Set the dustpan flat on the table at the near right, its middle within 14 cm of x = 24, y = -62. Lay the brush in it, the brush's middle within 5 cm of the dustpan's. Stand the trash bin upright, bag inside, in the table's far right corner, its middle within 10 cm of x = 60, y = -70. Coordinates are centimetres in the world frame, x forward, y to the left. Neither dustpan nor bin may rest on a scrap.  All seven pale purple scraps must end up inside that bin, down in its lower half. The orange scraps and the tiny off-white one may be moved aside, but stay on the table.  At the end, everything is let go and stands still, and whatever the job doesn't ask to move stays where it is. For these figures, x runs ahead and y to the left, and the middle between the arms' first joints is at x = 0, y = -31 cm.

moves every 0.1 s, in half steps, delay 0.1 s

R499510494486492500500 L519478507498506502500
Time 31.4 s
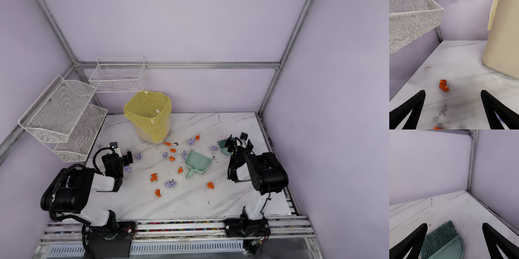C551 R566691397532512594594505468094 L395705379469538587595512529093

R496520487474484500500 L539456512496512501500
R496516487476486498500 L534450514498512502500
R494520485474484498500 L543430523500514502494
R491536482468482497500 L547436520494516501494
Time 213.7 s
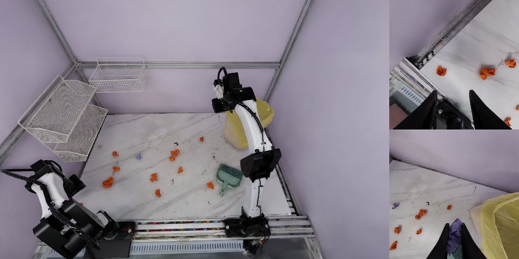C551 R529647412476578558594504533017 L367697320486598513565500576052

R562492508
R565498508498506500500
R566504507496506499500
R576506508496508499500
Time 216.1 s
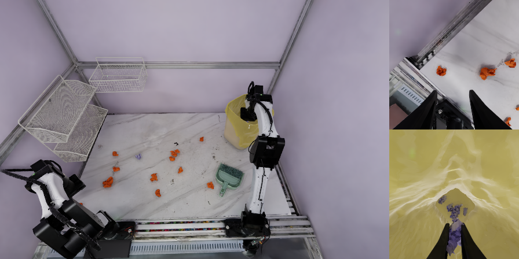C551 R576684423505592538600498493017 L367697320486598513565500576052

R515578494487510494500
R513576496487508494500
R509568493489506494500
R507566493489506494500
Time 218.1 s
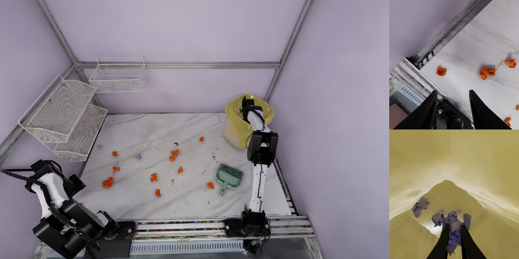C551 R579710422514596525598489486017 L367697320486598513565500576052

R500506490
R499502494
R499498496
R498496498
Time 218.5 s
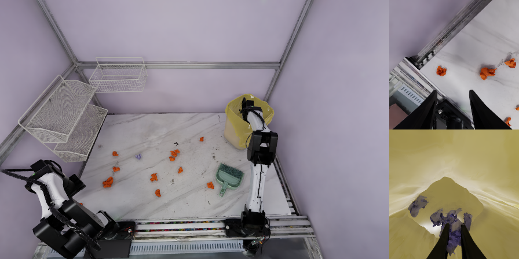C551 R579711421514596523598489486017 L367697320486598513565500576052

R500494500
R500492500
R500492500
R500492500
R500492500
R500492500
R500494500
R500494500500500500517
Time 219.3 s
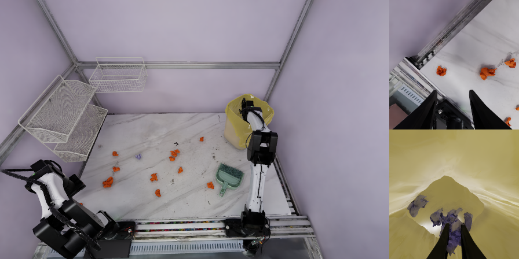C551 R579712420514596523598489486017 L367697320486598513565500576052

R500494500500500500517
R500494500500500500510
R500494502
R502492502
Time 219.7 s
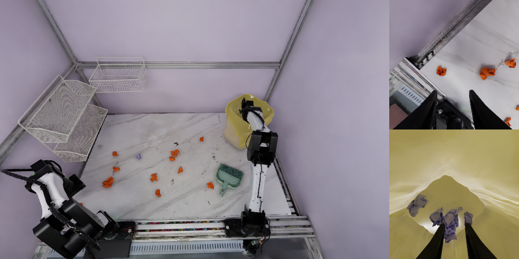C551 R579712420514597522598489486034 L367697320486598513565500576052

R502492502
R499462508508498501500
R496434512514498504500
R494394515519496507500
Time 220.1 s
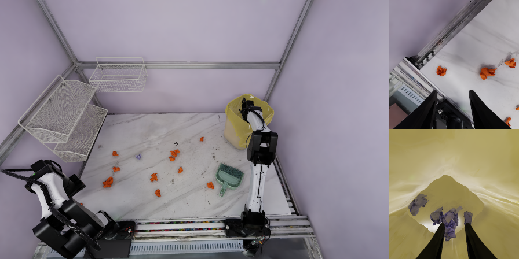C551 R579710420514596522598489486034 L367697320486598513565500576052

R491362517527494510500
R487340516530492513500
R484340510530488515500
R479346505530486515500
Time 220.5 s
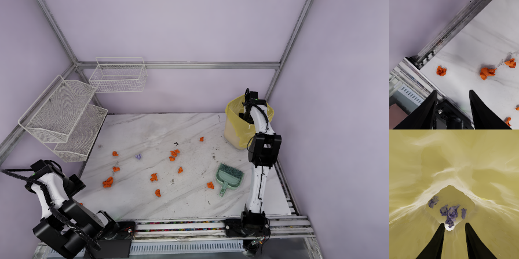C551 R577687424510592538599494487034 L367697320486598513565500576052

R474356500528482515500
R455364491526480514508
R439366488526478512508
R415380476524476512519
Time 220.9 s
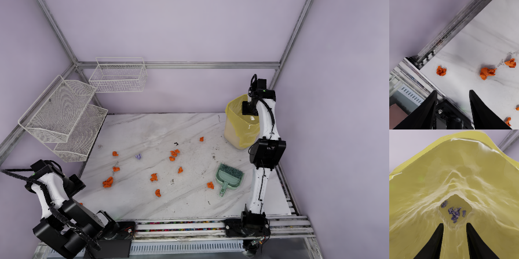C551 R574665424503586552600501492041 L367697320486598513565500576052

R389390474523474510515
R381422473517476509512
R390448480513480508500
R405472485509484508500
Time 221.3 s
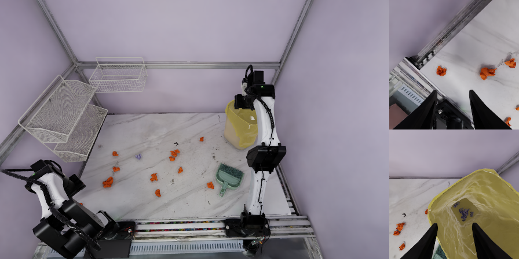C551 R556649419494580560600503505060 L367697320486598513565500576052

R438488496507492505500
R437496500507492505500
R431494501510492504500
R419490499512490504500
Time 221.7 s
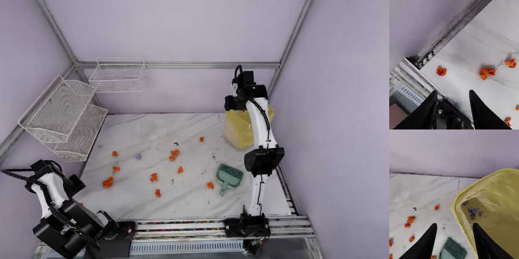C551 R545650416489581557599505512060 L367697320486598513565500576052

R433486503514494504500
R435490504514494504500
R436498506514496502500
R426506504512494502500
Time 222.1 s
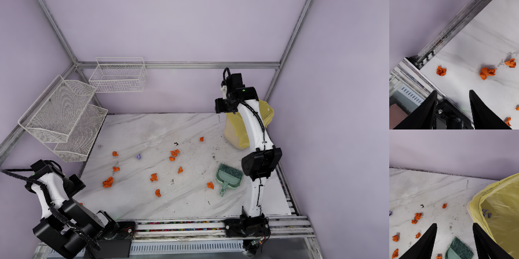C551 R533651412486581557598505517060 L367697320486598513565500576052

R436502508512494502500
R436504508514494504500
R436506506514496504500
R427512502514496504500
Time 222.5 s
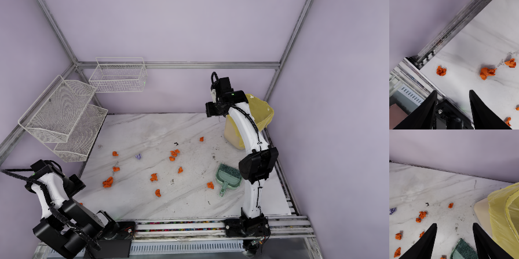C551 R522655410484581556597504523060 L367697320486598513565500576052

R436502506514496504500
R434506506513496506500
R436510506513496506500
R429520503513496506500
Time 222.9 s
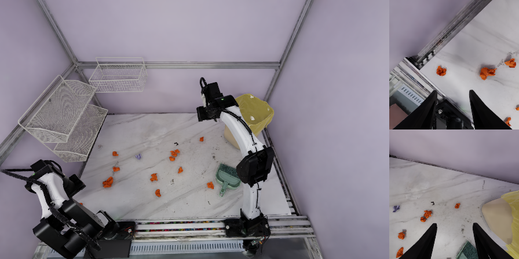C551 R511659407481580556596504527060 L367697320486598513565500576052

R438512506513496506500
R434510506513496506500
R434510508515496506500
R426522504513494506500
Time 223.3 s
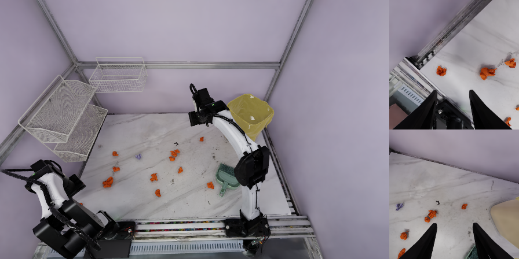C551 R501663405479579557595503531060 L367697320486598513565500576052

R437522504511496506500
R435522504511496506500
R434528508511496506500
R422540504509494506500
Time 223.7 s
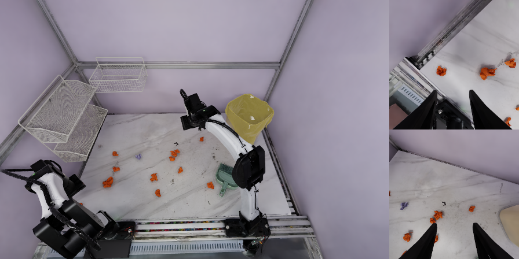C551 R491666401475578558593503536060 L367697320486598513565500576052

R434540506507496505500
R432550507508496503500
R432564507506496503500
R420572503506494503500
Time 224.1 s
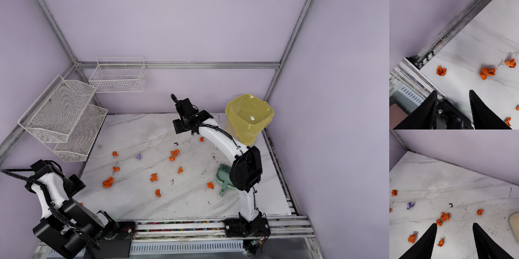C551 R481669398472576559591503540060 L367697320486598513565500576052

R432566505504496503500
R432562507506496503500
R430560507508496503500
R421566501508496503500
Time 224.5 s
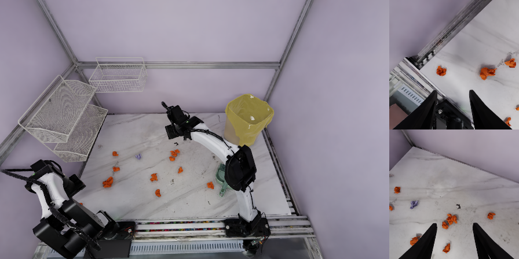C551 R471675396469575558589503545060 L367697320486598513565500576052

R433564501506496503500
R433566499504496503500
R433566501506496503500
R423568500507496505500
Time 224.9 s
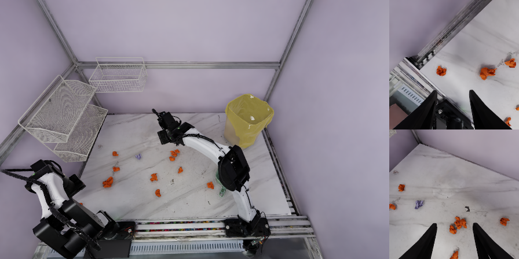C551 R461682393466575557587502549060 L367697320486598513565500576052

R433558501507496505500
R429556499507494505500
R429554501509496506500
R419560499509494508500
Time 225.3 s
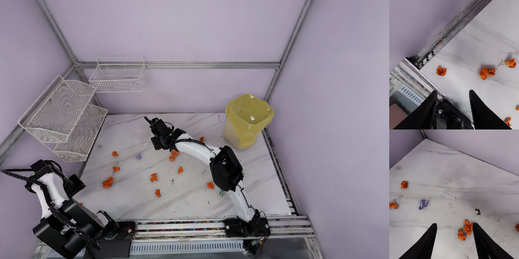C551 R452689389464574557585501553060 L367697320486598513565500576052

R431550503507496507500
R427546500509494508500
R425542502511496510500
R415546499513494510500
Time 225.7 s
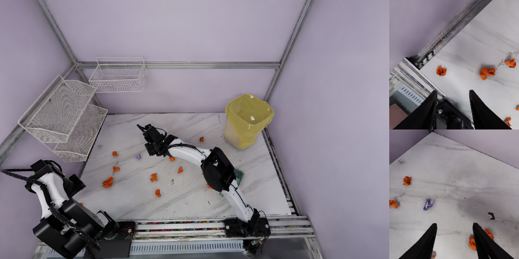C551 R442696386461573556583500556060 L367697320486598513565500576052

R429544499509496509500
R432550495509494509500
R437544500509496509500
R437540504511496510500
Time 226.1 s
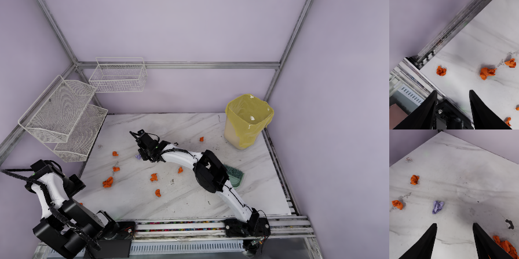C551 R433703382458572555580500560060 L367697320486598513565500576052

R439540500509496509500
R451534502509498508500
R459530504507498507500
R464526508507500507500
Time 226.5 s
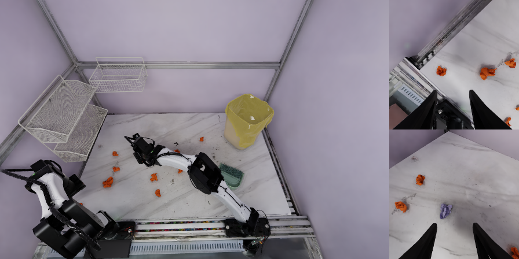C551 R426706380455570555578500563060 L367697320486598513565500576052

R466526509507500507500
R468528507507500507500
R471532505507498507500
R471530505505498507500
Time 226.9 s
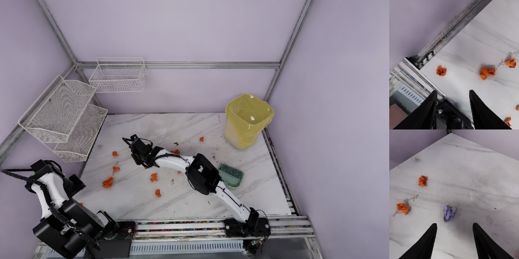C551 R424708379454569556577500563060 L367697320486598513565500576052

R471530505505498505500
R473528506505498505500
R479526507505500505500
R483522507505500505500
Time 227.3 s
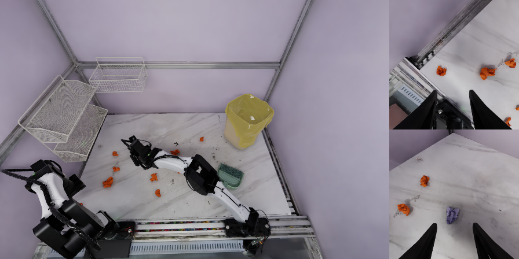C551 R422709379453569556577501564060 L367697320486598513565500576052

R484520510505500505500
R486522510505500505500
R486522510505500505500
R489520508
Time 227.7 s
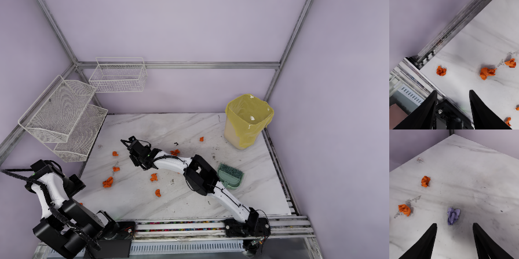C551 R421710379452567556577501564060 L367697320486598513565500576052

R493514505
R495504503
R498496502
hold
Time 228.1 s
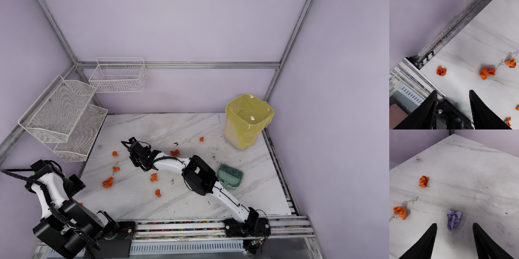C551 R420712380451566557577501564060 L367697320486598513565500576052

hold
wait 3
R497518504
R494532509
R492538511
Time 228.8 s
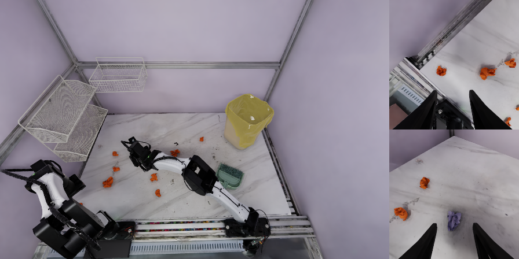C551 R419712380451566558577501564060 L367697320486598513565500576052

R490538513
R490526515
R487512516
R487506516
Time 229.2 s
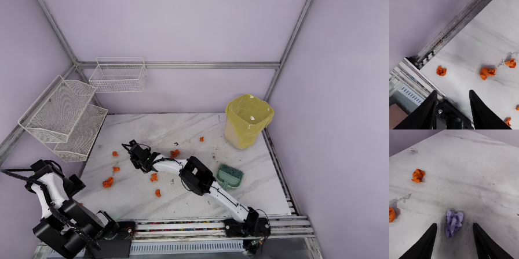C551 R419719381453567557577500564060 L367697320486598513565500576052

R489508517
R492508515
R494510515
R494512513
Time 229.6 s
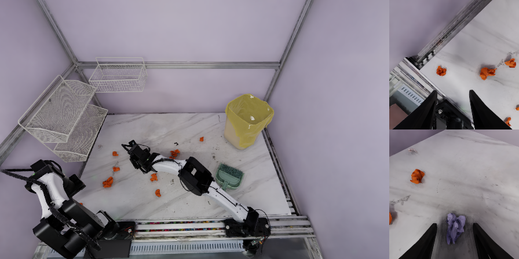C551 R417721382452567557577500564060 L367697320486598513565500576052

R494508513
R494504511500500502495
R496500512500500502495
R496496510500500502494
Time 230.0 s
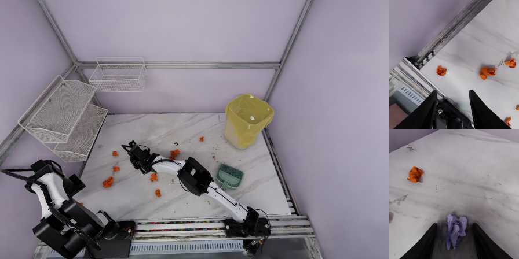C551 R417722382452567557577500564056 L367697320486598513565500576052

R499498508498500502494
R499500508498500502494
R501502506498500500494
R504506503498500500494
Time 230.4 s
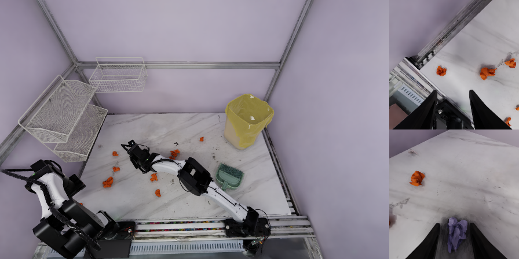C551 R416721383451565558577501564047 L367697320486598513565500576052

R506510501496500497494
R505508497496500497494
R503508496498500498494
R501504496498500500494
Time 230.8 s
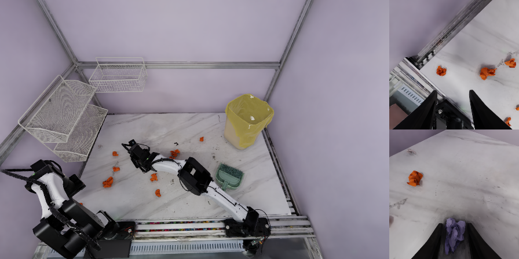C551 R417722383452567557577500564039 L367697320486598513565500576052

R498500498500500500494
R498498498500500500494
R498498498500500500494
R500498500500500502494
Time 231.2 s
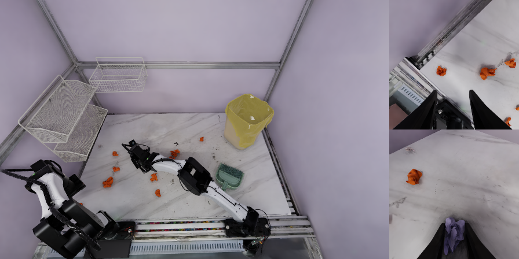C551 R417722383452567557577500564030 L367697320486598513565500576052

R500498500500500502494
R500498500500500502494
R498498500500500500494
R498498500500500500494
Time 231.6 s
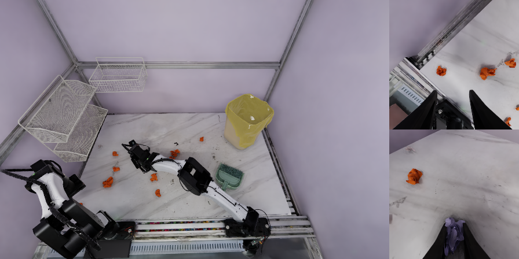C551 R417722383452567557577501564023 L367697320486598513565500576052

R500498500500500500495
R500496502500500500495
R500498500500500500507
hold
